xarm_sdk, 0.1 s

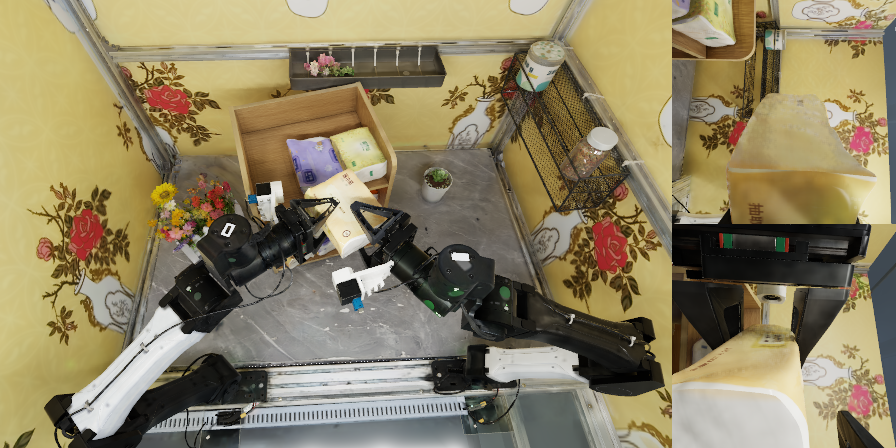R 190 -8 476, 75 66 -1, 0 1 100, 69. L 219 35 462, 55 -83 -4, 4 -3 100, 38. Camera -107 47 977, 51 -3 -86, -5 -100 0
right.set_servo_cartesian([190.0, -7.9, 476.1, 90.3, 0.7, 131.1])
right.set_gripper_position(662)
left.set_servo_cartesian([219.2, 35.0, 462.2, 92.5, 1.1, 33.4])
left.set_gripper_position(368)

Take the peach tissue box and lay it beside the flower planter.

right.set_servo_cartesian([183.7, -14.6, 473.4, 91.1, 0.5, 130.7])
right.set_gripper_position(817)
left.set_servo_cartesian([218.3, 35.1, 468.6, 91.4, 0.3, 33.0])
left.set_gripper_position(312)
